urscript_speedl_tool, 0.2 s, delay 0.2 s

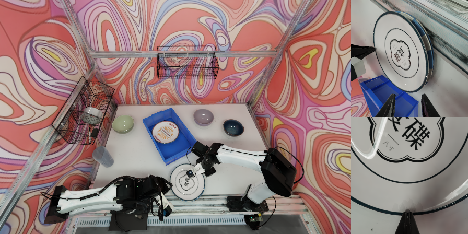R 148 841 287, -11 99 -5, -44 -1 90, 0. L -41 789 194, 60 74 30, -66 67 -34, 33. Camera 890, -1 77 64, 100 1 0

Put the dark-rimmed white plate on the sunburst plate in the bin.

speedl(in_tool([-0.006, -0.005, 0.018, 0.00, 0.00, 0.00]), a=5) # right
rq_move(255) # right
speedl(in_tool([0.000, 0.000, 0.000, 0.00, 0.00, 0.00]), a=5) # left
rq_move(160) # left
